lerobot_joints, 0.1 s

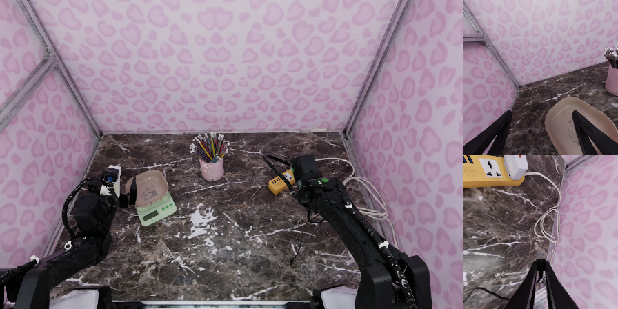R joints 12 74 56 -48 37 -17, 299 -340 174, 44 -51 -74, 20 -75 63, 13. L joints 0 68 16 46 -1 18, 359 311 190, 99 2 -12, -2 -95 -30, 92. Camera -132 -66 886, 64 2 -76, 1 -100 -2
{"right_j1.pos": 12.0, "right_j2.pos": 73.9, "right_j3.pos": 56.1, "right_j4.pos": -47.9, "right_j5.pos": 36.6, "right_j6.pos": -17.2, "right_grip.pos": 14, "left_j1.pos": 0.4, "left_j2.pos": 67.6, "left_j3.pos": 15.5, "left_j4.pos": 45.6, "left_j5.pos": -0.5, "left_j6.pos": 18.5, "left_grip.pos": 100}

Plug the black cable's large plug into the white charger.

{"right_j1.pos": 13.4, "right_j2.pos": 80.5, "right_j3.pos": 63.4, "right_j4.pos": -50.9, "right_j5.pos": 38.9, "right_j6.pos": -30.7, "right_grip.pos": 0, "left_j1.pos": 2.6, "left_j2.pos": 60.6, "left_j3.pos": 20.5, "left_j4.pos": 22.4, "left_j5.pos": 8.0, "left_j6.pos": 30.8, "left_grip.pos": 100}
